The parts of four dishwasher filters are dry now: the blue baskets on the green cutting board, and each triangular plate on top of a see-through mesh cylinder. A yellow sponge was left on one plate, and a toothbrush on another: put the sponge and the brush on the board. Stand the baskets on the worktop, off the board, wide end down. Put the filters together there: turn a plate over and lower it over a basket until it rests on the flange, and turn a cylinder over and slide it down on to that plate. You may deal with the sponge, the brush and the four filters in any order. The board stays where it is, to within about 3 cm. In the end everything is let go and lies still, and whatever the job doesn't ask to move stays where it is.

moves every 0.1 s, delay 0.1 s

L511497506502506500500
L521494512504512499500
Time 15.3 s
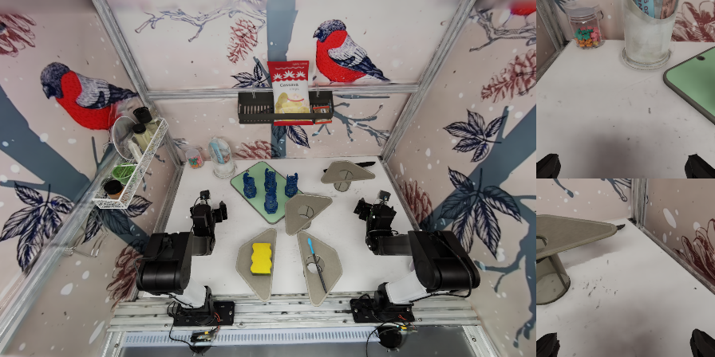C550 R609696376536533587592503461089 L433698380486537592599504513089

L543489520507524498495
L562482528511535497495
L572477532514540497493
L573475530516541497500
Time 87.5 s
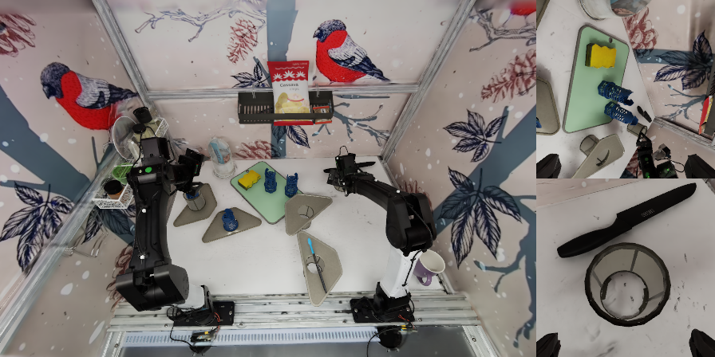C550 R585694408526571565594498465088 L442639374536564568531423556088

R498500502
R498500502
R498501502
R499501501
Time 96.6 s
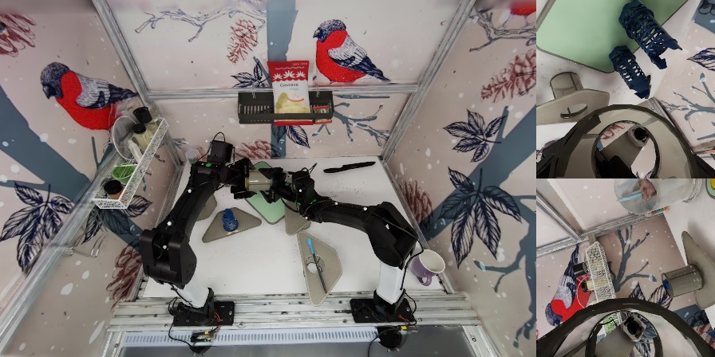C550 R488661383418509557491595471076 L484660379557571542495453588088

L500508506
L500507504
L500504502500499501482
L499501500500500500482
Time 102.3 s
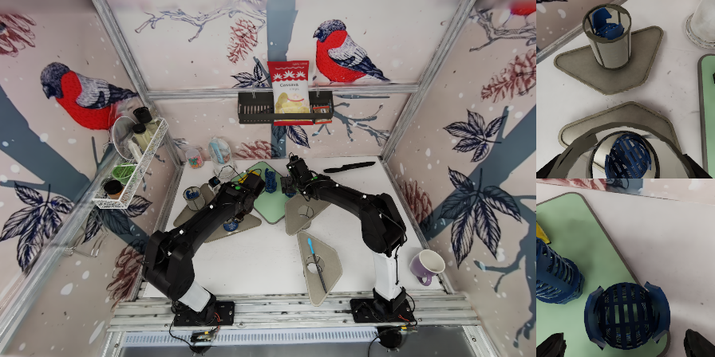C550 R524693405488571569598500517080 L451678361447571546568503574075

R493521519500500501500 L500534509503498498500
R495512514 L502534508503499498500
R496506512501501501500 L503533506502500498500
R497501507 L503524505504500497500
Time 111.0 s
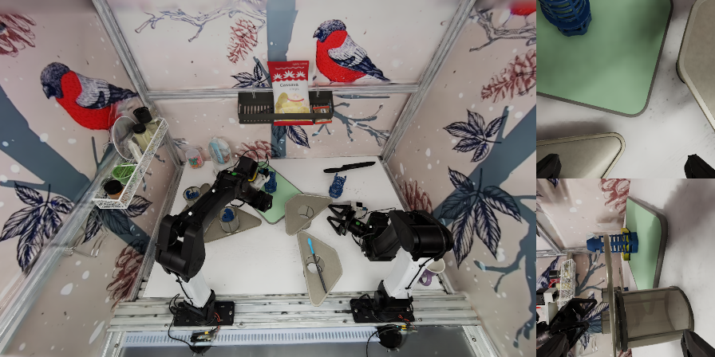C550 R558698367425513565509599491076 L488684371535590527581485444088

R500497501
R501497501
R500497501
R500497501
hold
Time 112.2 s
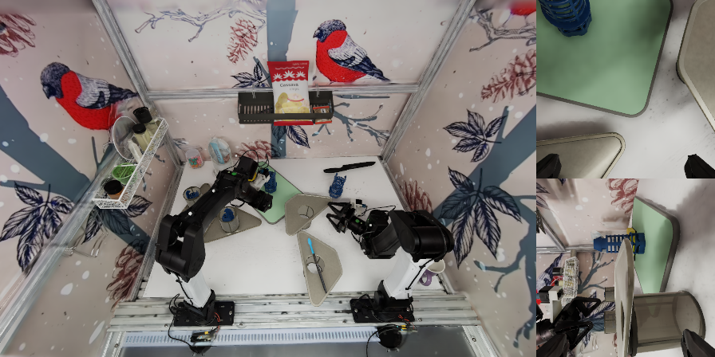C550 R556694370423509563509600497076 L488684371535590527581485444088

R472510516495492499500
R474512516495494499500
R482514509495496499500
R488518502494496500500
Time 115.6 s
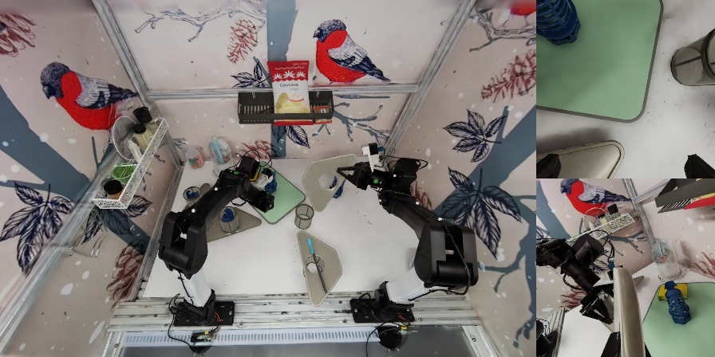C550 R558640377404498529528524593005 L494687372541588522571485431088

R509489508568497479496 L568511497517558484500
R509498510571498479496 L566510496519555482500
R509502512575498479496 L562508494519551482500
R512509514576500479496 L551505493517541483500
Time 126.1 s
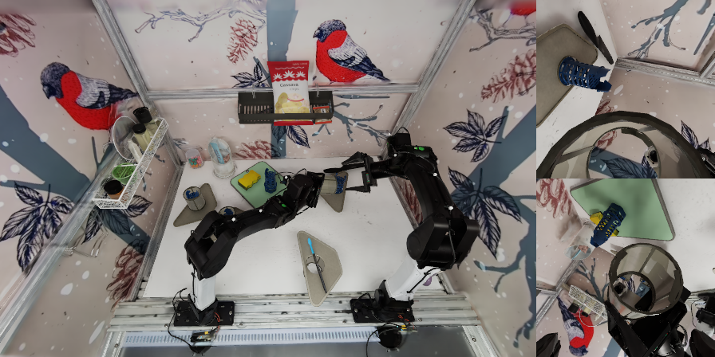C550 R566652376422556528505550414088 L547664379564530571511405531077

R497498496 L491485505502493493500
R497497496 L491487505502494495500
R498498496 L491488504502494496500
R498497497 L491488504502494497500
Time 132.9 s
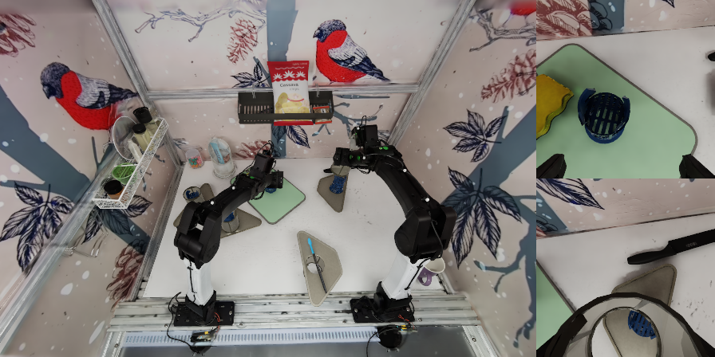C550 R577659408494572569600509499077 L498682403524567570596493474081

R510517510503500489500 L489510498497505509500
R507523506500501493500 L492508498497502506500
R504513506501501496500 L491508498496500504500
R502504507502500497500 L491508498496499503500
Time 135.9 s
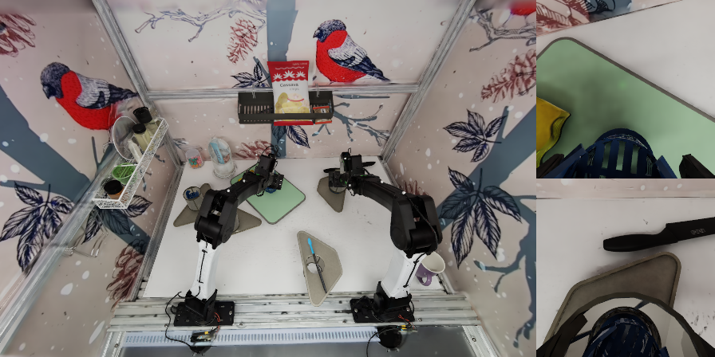C550 R579694411501570571600500500077 L499700416521572566595500470081

R500504498 L500497504501500499460
R500504498 L500497504501500499478
R500505497 L500500502500500500490
R501506496 L501499501501500500490
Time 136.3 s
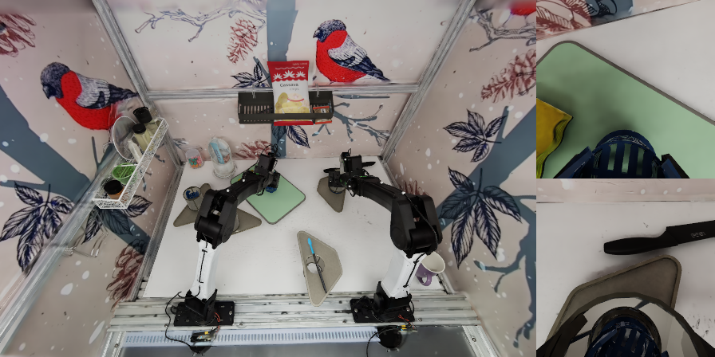C550 R579693411500569572600500500077 L499700417521571567596500471051

R501506496 L501498501501500500490
R501505496499500500514
R500502498500500500512
R500501499500500500509
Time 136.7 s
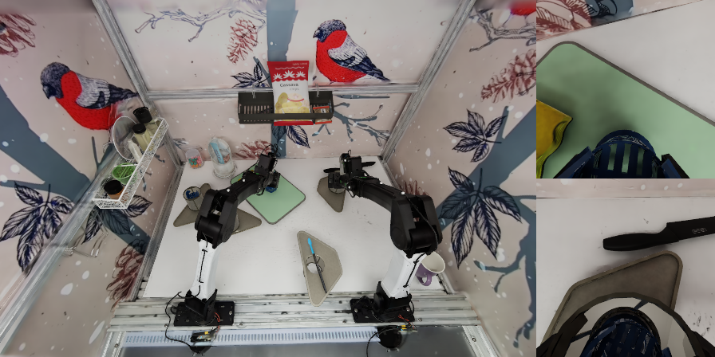C550 R579695410501570571600500500088 L499699417521571567596500471051

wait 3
L499486496
L498474493
R500488492 L503466490499501500490
R500478483 L509456488500502499490
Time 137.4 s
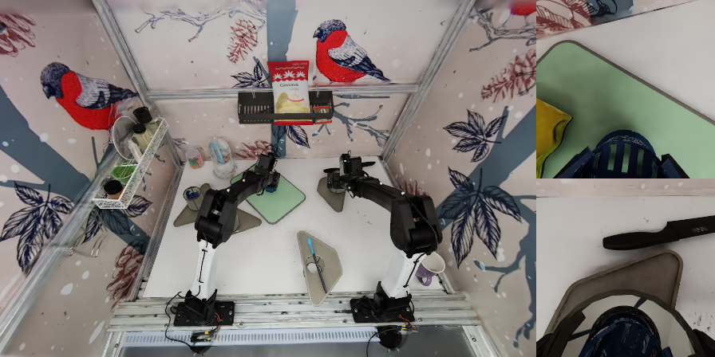C550 R579695410501570571600500500088 L499698417520573566596500471051

R501468470499499500500 L523460483500504498490
R501459460 L536469476498507497490
R500457457499499501500 L554488466495510498490
R499463456 L564502460492511499490
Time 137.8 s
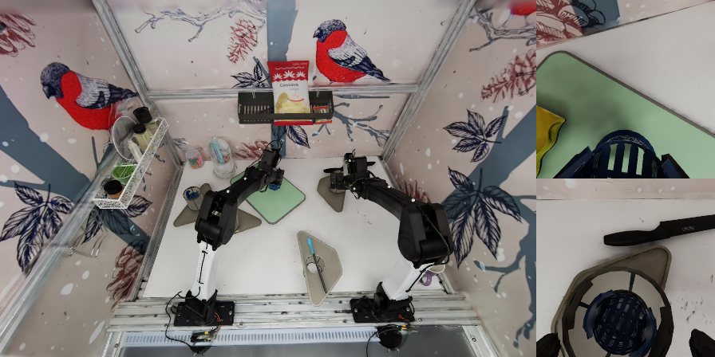C550 R580684401500569573600500500088 L508692413525572565594499465051

R505462455493507511500 L569505455493513499490
R512460453488515520500 L570508453493513500490
R519451446485526530500 L565512450494513502490
R524440440484533535500 L561510450495512503490
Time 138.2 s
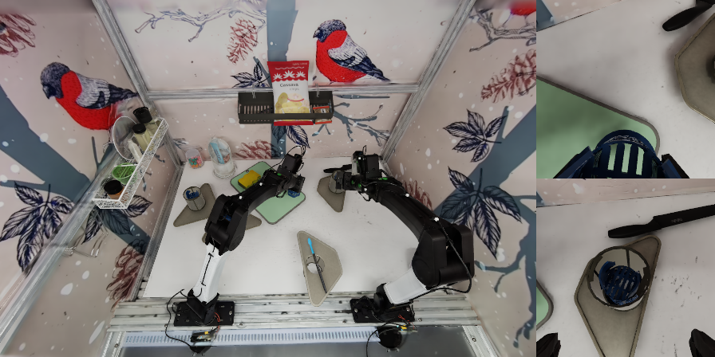C550 R582671390498572569599513490088 L532691399536573557587496450051

R525436434486537537500 L556508445496514505490
R524439430486538538500 L552505442497516507490
R520450434488536535500 L549504437498519508490
R518459439489534531500 L547504433499522509490
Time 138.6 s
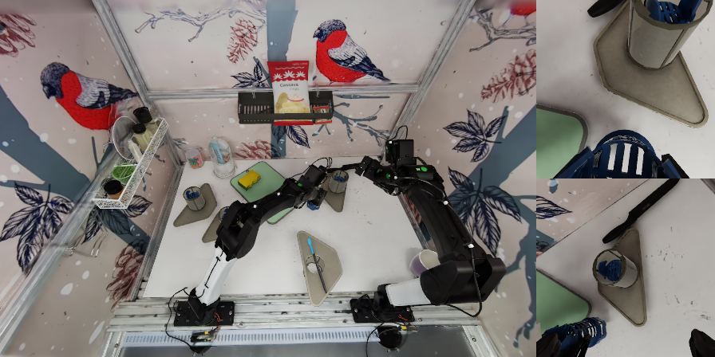C550 R592647375497574567578543455088 L552691381544575549577497436051

R514471450490529525500 L547505432501524507490
R512478460492524520500 L550505433502525504490
R507489472494516514500 L548508439502523501490
R503496480495509509500 L547511444503521498490
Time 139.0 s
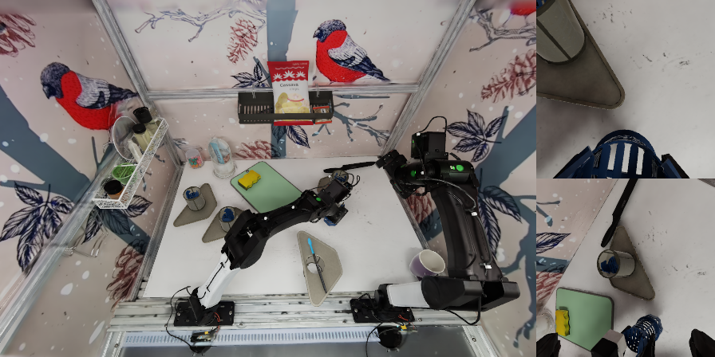C550 R597639365498577564554554436088 L569691359553576538559500419051

R499499486496505505500 L540512454503517496490
R499497490498503503500 L534511462502514496490
R499495492 L521517477501509497490
R499494493 L511522489501506498490
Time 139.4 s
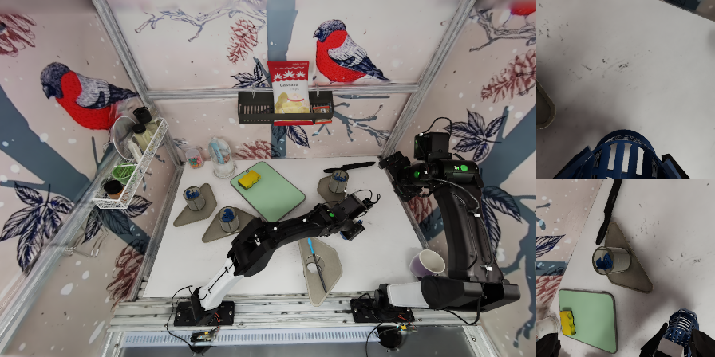C550 R597640363498579561550554432088 L580692346562572531546499411051

R499495494 L503528497500503500490
R500496495 L501531498
R500498497 L502524500
R500499499 L502517500501502500490
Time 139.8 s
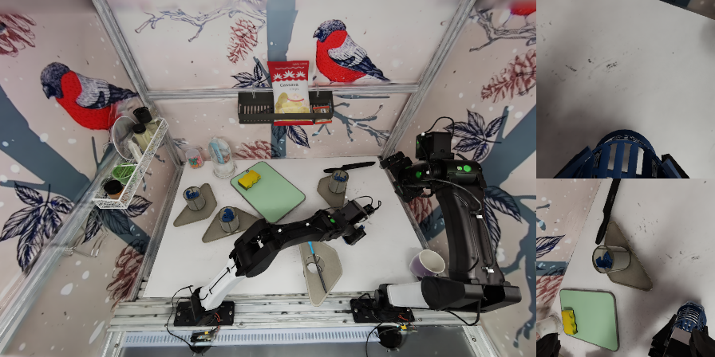C550 R597638361498579561549554432088 L582699346563571530544499410051

R500499500 L502510500
L500507499
L499508498
L498509497
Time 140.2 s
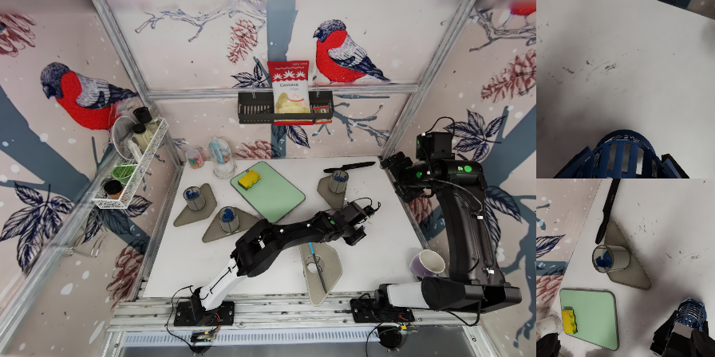C550 R597638361498579561549554432088 L583699346565570531544499410051

L497510497
L497509498
L498506499
L499504499
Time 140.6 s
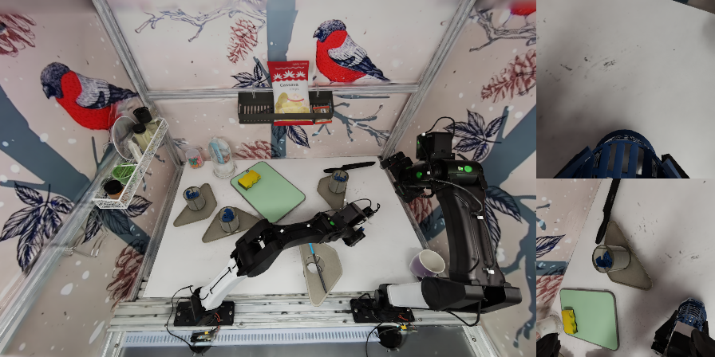C550 R597638361498579561549554432088 L582700346564571530543500410051

L499503499500500500538
L499502500500500500538
L500501500500499500525
hold
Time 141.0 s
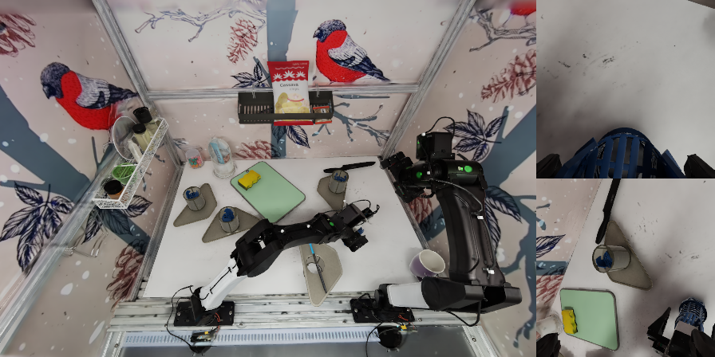C550 R597638361498579561549554432088 L582701346564571530543500410088

hold
L500498502
L495482499501499498500
L491465497501499496500
L478457490501500498500
L467446485500500498500
L463439483
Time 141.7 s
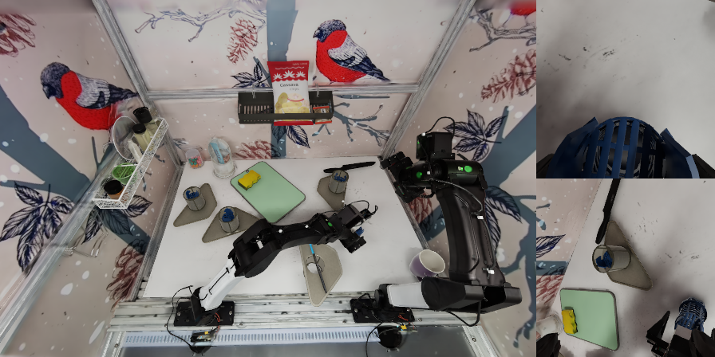C550 R597638361498579561549554432088 L577698343563572529543500410088

L464442484
L464460483495489501500
L462479481488479504500
L457485473480462505483
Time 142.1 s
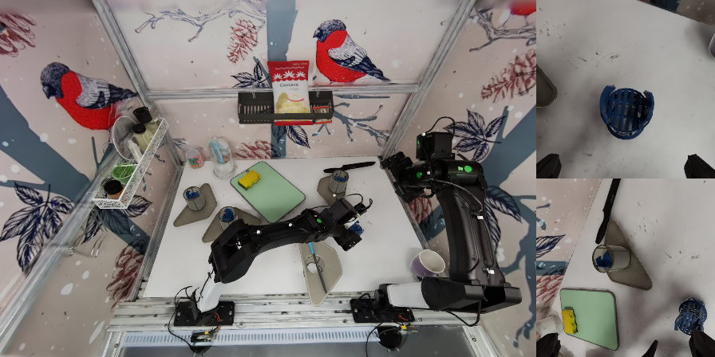C550 R597638361498579561549554432088 L567684339561573532551495414085

L451484464475450505483
L447480458476441503464
L444474459480437500473
L443473463487437498473
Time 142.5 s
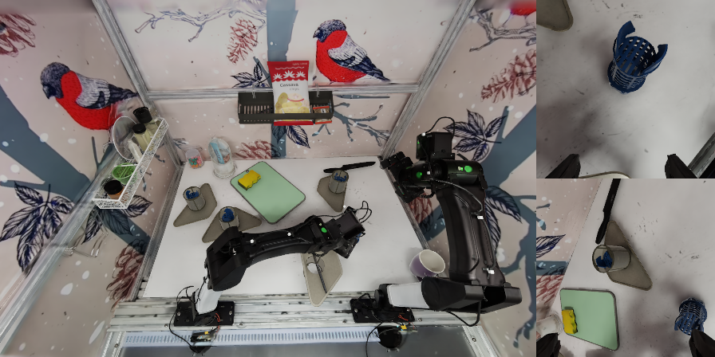C550 R597638361498579561549554432088 L558684326542583537582484445046

L441477465492438498486
L445485470497445499492
L449492473501451500500
L455501479502460502500
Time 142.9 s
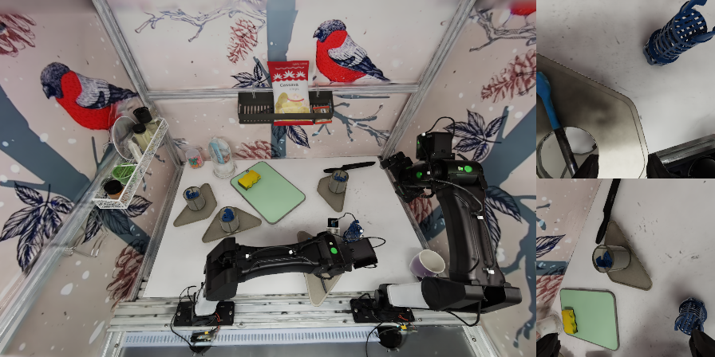C550 R597638361498579561549555432088 L546682312520586547598479496033

L461506482503468504500
L469508488503478505500
L475508492504486506500
L479503497504492506500
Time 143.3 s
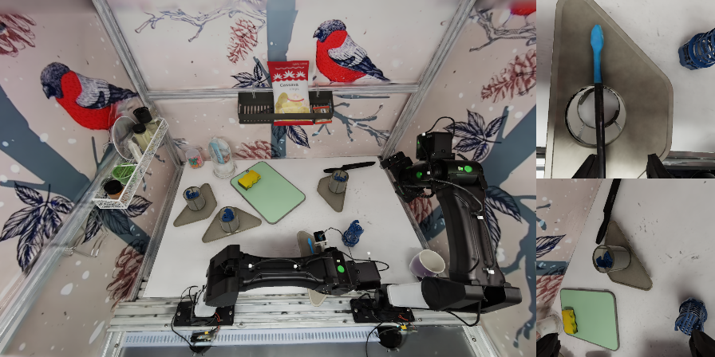C550 R597638361498579561549555432088 L542684307511587549597479515033

L481500501504495506500
L482499503504496506500
L483499503504497507500
L483499503504498507500
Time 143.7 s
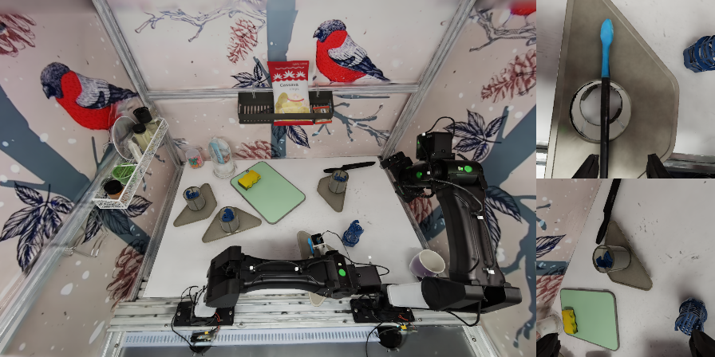C550 R597638361498579561549555432088 L541685306510586550596478519033

L483499502503499507500
L485500502503499506500
L489500501502500505500
L493498500501500503500
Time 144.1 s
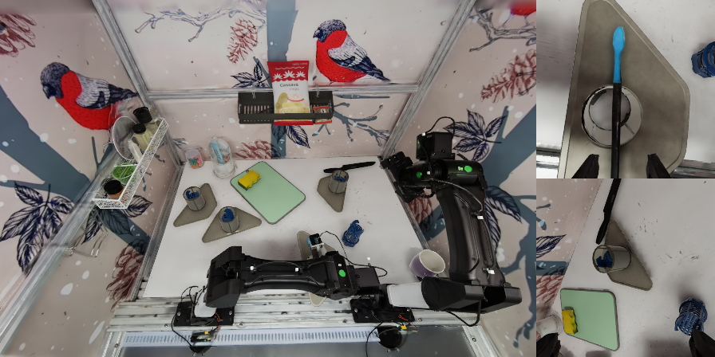C550 R597638361498579561549555432088 L538685307505585552597483519033

L497497500
L500498500
L501498500
L502498500
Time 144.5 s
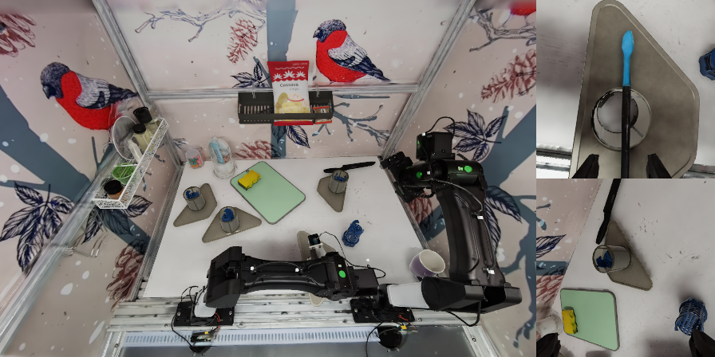C550 R597638361498579561549555432088 L537685307503585552597485519033

L502498500
L502498500
L502498500
L502498500
L502498500
L502498500
L502498500
L502498500
L502498500
L502498500
L502498500
L501498500
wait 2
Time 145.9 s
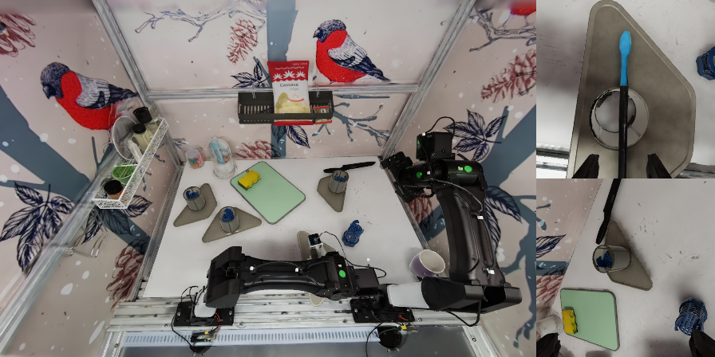C550 R597638361498579561549555432088 L537685307504585552597484519033

hold
L504503505500501498500
L507506510500502497500
L508518515500502498500
L504531520
L500535519
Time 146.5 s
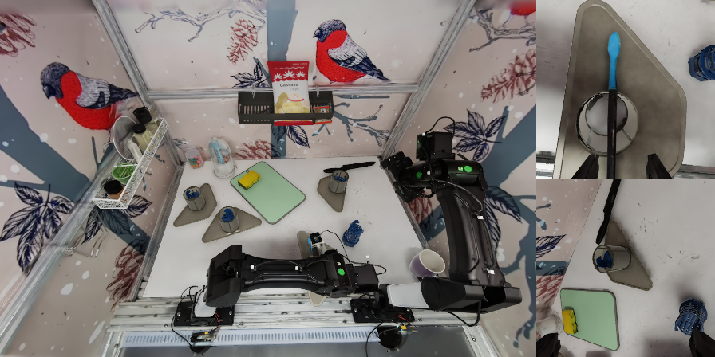C550 R597638361498579561549555432088 L539689311507585553596481519033

L498534516500500502500
L498526508499501502500
L497521503499501503500
L496517501499501504500
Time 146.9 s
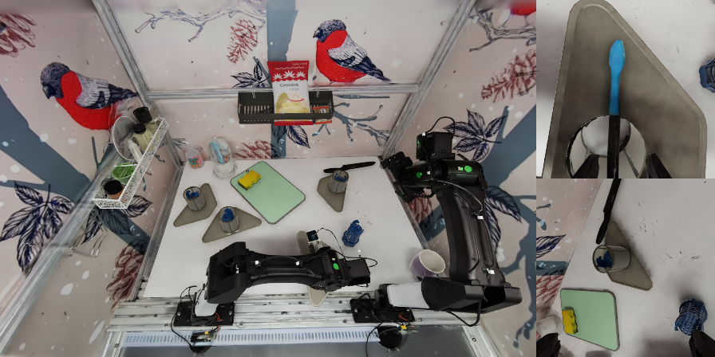C550 R597638361498579561549555432088 L539693314507585553596480519033

L496514500499501504500
L495514500499501504500
L495514500499501505500
L494514500499501505500
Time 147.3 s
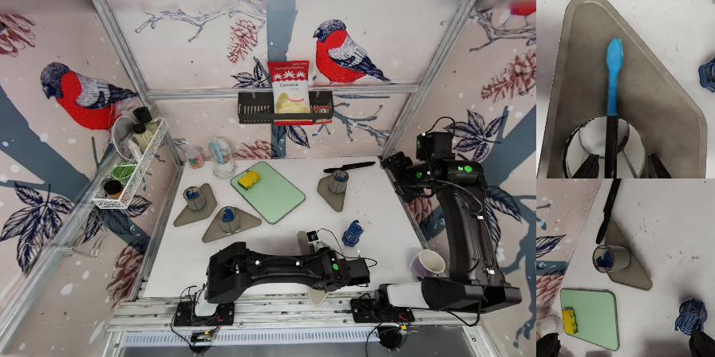C550 R597638361498579561549555432088 L539694314508585553596479519033

L494513500499501505500
L495513500499501504500
L497510500499501503500
L498507501500500502468
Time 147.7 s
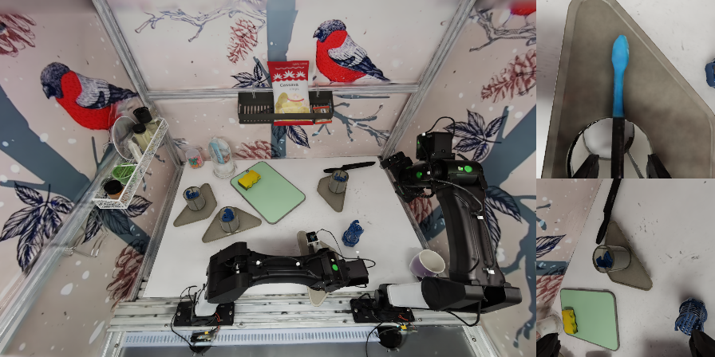C550 R597638361498579561549555432088 L538696314506585552597482518033

L500504501500500501468
L500501500500500501487
L500501500500500500493
L500501500500500500493
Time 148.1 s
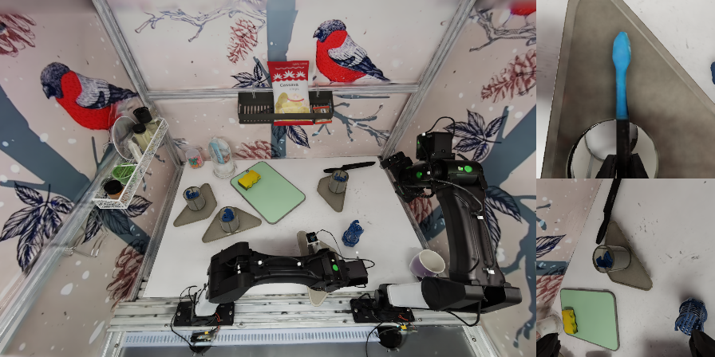C550 R597638361498579561549555432088 L538697314505585552597483518008

L500501500500500500493
L499488500
L497475500
L495468503500500501493
L495464506500500502493
L488470520499501507493
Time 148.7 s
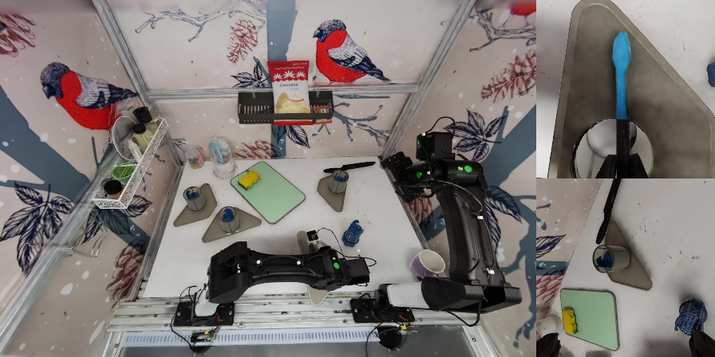C550 R597638361498579561549555432088 L538692315504585552597484518008

L482477532498502513493
L478482550494505517493
L476486561491509519493
L473490566488513516493
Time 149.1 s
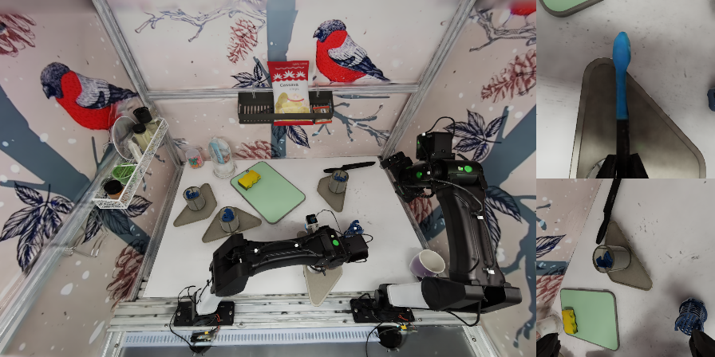C550 R597638361498579561549555432088 L534687330494587549598496519008

L471493566485517513493
L475499567488520507493
L483503570491521501493
L483514568494522498493
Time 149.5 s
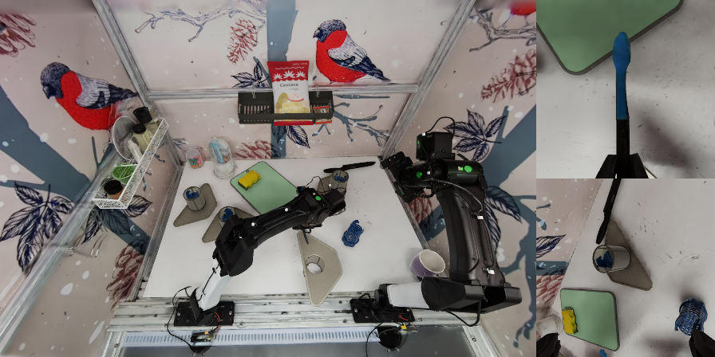C550 R597638361498579561549555432088 L521688358490592537599508507008

L486520569497522496493
L486522570502520494493
L486524571506518493493
L487524569510515492493
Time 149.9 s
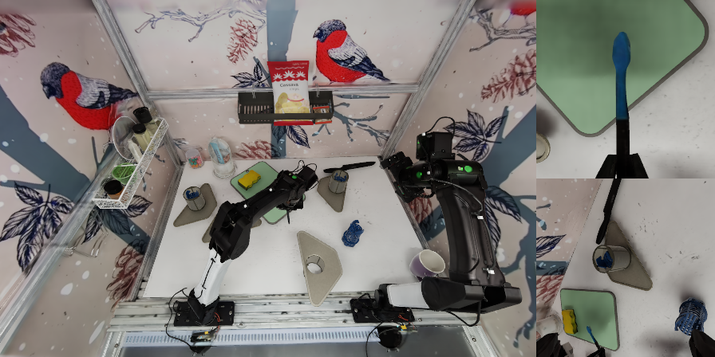C550 R597638361498579561549555432088 L512697377495594534600507495008

L488521568514512491493
L491516559515509492493
L494511553516506492493
L501509540514504493493
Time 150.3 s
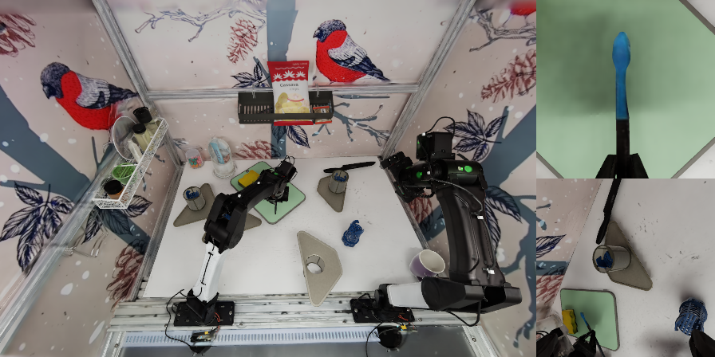C550 R597638361498579561549555432088 L503707394501591541599503490008

L505509530512503494493
L509513519509503495493
L509516513506502496493
L508512509505501496493
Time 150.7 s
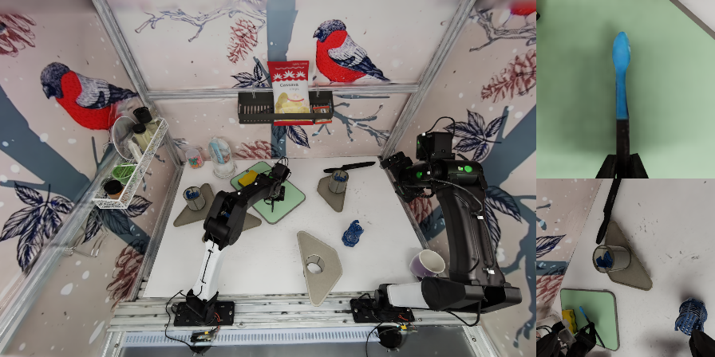C550 R597638361498579561549555432088 L502714399504589546599503488008

L508507509505501496493
L507499509505501496493
L507495508504501496493
L506495506503500497493
